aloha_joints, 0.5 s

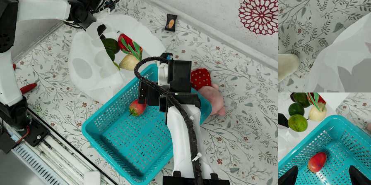R joints 34 98 69 -25 -19 2, 329 -15 132, 29 58 -76, 67 -69 -27, 90. L joints 3 109 72 -26 -10 15, 446 351 66, 46 19 -87, -12 -96 -27, 3. Camera 7 -204 795, 38 30 -88, 62 -79 0
[0.048, 1.903, 1.255, -0.447, -0.170, 0.267, 0.03, 0.601, 1.703, 1.198, -0.429, -0.337, 0.033, 0.96]

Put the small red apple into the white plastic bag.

[0.048, 1.904, 1.255, -0.447, -0.170, 0.267, 0.00, 0.597, 1.665, 1.196, -0.449, -0.407, -0.023, 0.97]
